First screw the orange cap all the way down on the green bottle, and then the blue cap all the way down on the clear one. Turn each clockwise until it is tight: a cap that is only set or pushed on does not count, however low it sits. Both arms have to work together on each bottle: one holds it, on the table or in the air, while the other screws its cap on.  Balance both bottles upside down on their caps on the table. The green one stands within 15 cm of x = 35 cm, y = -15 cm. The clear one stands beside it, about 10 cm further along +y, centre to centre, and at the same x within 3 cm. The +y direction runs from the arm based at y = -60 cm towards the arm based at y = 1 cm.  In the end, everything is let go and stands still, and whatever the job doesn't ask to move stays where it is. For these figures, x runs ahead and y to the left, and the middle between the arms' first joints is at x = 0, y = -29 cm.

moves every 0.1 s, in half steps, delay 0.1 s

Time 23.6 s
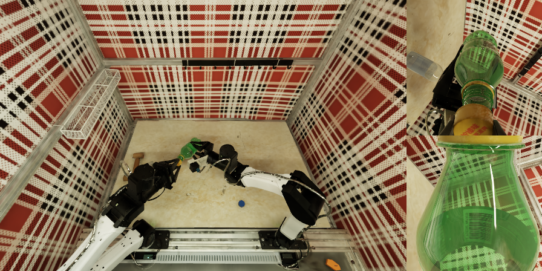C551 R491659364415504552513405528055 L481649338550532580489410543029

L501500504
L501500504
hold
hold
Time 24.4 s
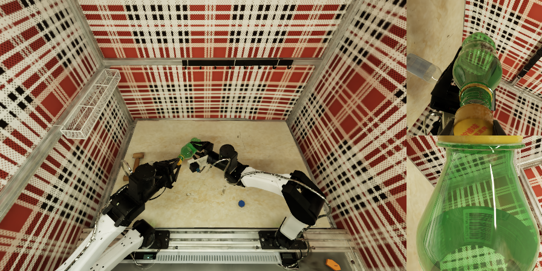C551 R491659364415504552513405528055 L481649339549532581489410543029

L503502515
L506504520
L508504518
L509502514
L510502512
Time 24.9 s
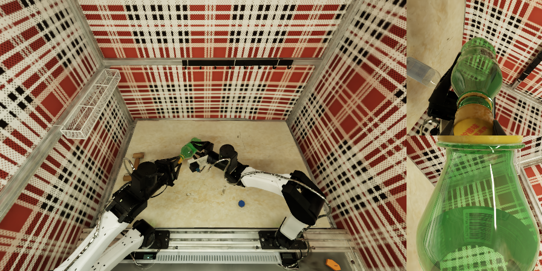C551 R491659364415504552513405528055 L482651342548533581489411543029

L510502512
L511502513
R497500497 L510500510525518536490
R495498493 L509500506547534574490
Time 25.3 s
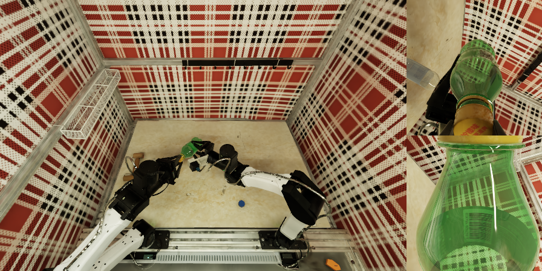C551 R492659365416505554513405528055 L482651343547533582491410542029

R492498490 L506500501565546605490
R492498490 L506500501575552621490
R492498490 L506500501580554629490
R492498490 L506498501581556633490
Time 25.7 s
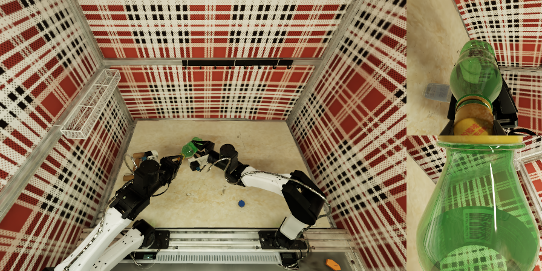C551 R492659366416505554513405528055 L482651343547533582544411510029

R492498490 L506498501582558635490
R492498490 L508496502584558636490
R494500492 L506496501584558636490
R495500495 L506494499584558636490
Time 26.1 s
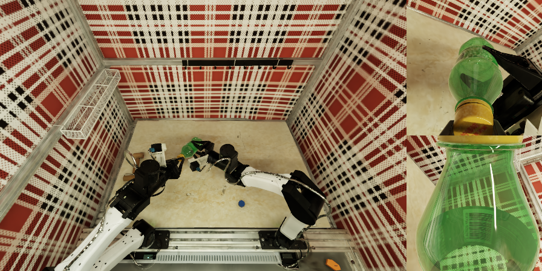C551 R492659365416504553513405528055 L482652344547533582583451472029

R497500497 L506494499584558636490
R497500497 L506494499584558636490
R497500497 L506494501584558636490
R497502497 L506494499584558636490
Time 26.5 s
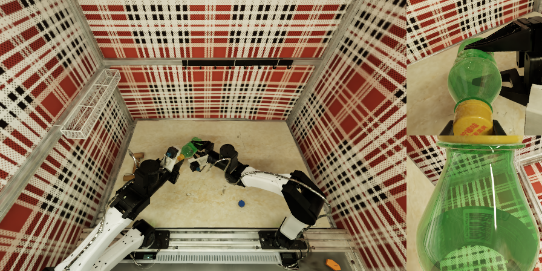C551 R492659365415504553513405528055 L482652344547533582580523445029

R497502497 L508494500584560636490
R497502497 L508496500584560638490
L508496500584560638490
R497508497 L500500500500500500490
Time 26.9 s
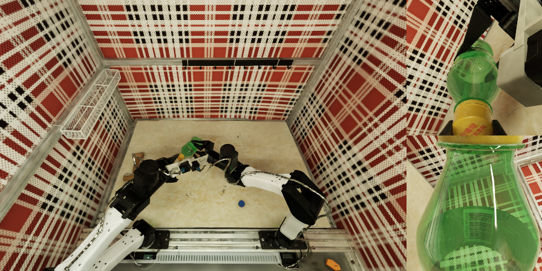C551 R492658365416502554515405526055 L481651344547531583537578450030

R497516495493496494490 L500500500500500500490
R497516495493496494490 L500500500494496488490
R499508496 L502496500
R499506496 L504494501
